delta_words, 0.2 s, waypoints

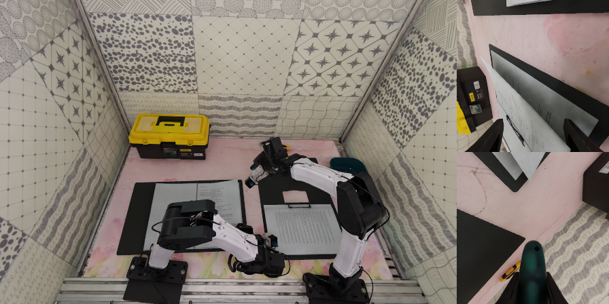R 151 765 613, -26 75 60, -69 -59 43, 26. L 71 848 344, -8 64 77, 10 77 -63, 65. Camera 902, 2 75 67, 100 -3 0

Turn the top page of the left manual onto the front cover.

R right 0 tipaway 0 close 26 L right 1 up 3 tipaway 0 open 1
